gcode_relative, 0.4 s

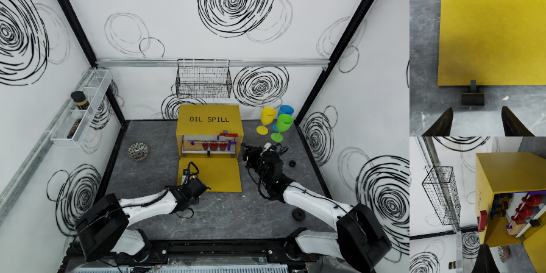R 372 -121 242, 92 36 -17, -16 -6 -98, 0. L 229 127 59, 52 -2 -86, -2 -100 1, 58. Camera -119 63 901, 64 -2 -77, -1 -100 1

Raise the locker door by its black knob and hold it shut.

T2 G91 G1 X-0.8 Y0.5 Z0.2 A0.0 B-0.1 C-0.2 S57.6
